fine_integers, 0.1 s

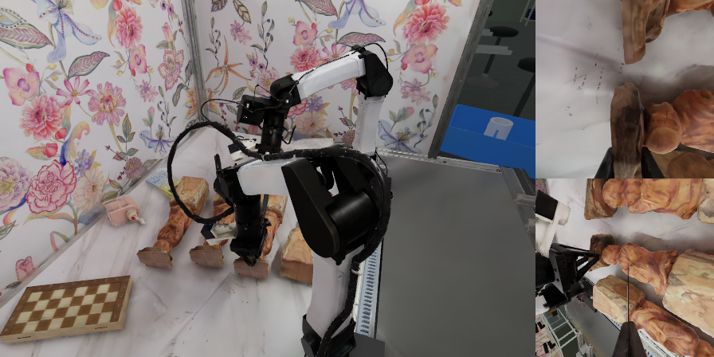R 251 -43 169, -8 63 -77, 12 -77 -63, 1. L 221 145 73, -2 -1 -100, 12 -99 1, 24. Camera 11 595 675, 28 -75 -59, -94 -34 -1
25080,-4322,16893,-24508,-1835,424,137,22109,14493,7310,31291,1932,-246,2385

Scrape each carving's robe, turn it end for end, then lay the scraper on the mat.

24333,-9556,16134,-24865,-195,-3,0,22109,14494,7310,31276,1954,-231,0
